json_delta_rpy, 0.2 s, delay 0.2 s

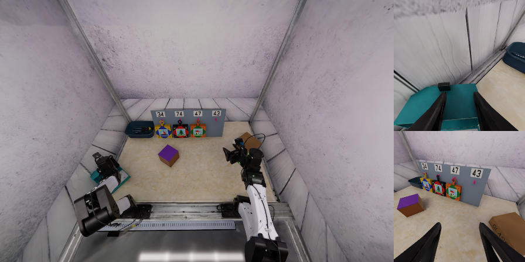R 286 -259 253, 87 41 -27, 42 -91 -1, 64. L 254 526 130, 58 70 -42, 77 -64 -1, 46. Camera -142 -67 893, 66 0 -75, 0 -100 0

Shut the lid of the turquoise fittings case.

{"right": {"grip": 0.75}, "left": {"position": {"x": -1.3, "y": 0.8, "z": 1.0}, "rotation": {"roll": -0.1, "pitch": 0.1, "yaw": 0.4}, "grip": 0.52}}
